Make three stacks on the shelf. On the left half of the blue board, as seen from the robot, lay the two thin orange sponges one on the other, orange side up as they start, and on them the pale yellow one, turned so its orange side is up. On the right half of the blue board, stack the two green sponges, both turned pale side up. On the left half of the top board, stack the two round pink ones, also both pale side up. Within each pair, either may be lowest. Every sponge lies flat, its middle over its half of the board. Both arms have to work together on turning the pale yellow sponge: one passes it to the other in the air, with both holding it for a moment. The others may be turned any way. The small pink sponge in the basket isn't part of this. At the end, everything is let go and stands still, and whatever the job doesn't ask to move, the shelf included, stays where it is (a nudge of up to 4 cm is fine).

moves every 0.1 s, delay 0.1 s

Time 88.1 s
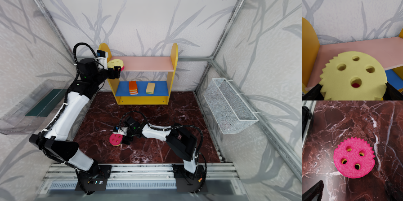C550 R444682317430571501501500600095 L442585393527515595596498473082

L500502500
L500502500
L500502500
L500502500
L500502500
L500502500
L501502500
R494503502500500501500 L502503505
R489506503501499502500 L503504509498500501490
R481519503 L506506522
R475530503501498502500 L508506530
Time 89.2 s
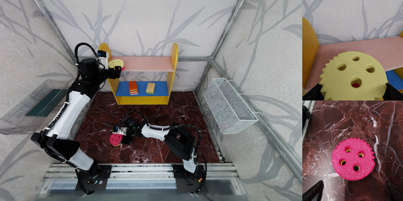C550 R443684318430571501501500600095 L442586395526516595596498474082

R474533502501498502500 L510506536
R475531499501498502500 L510507538
R480518499501498502500 L509504533500500501490
R483508500501499503500 L508503527502500501490
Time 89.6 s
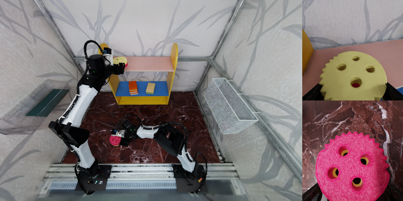C550 R437698318432573498499501600095 L445588408526515595596498474082

R488499501502500504500 L505508516
R493498500501500503500 L504511510499500501490
R496499499 L502508505
R497500498 L502508503
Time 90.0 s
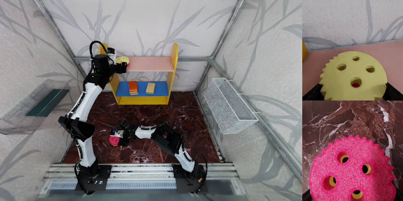C550 R435699319431572499498500600095 L447591414526516595596498474082

R497500498500500501468 L502506502500500501515
R496501498500500501468 L501506501499500501515
R497501499500500501483 L501501499500500501512
R498501499500500501483 L501502499
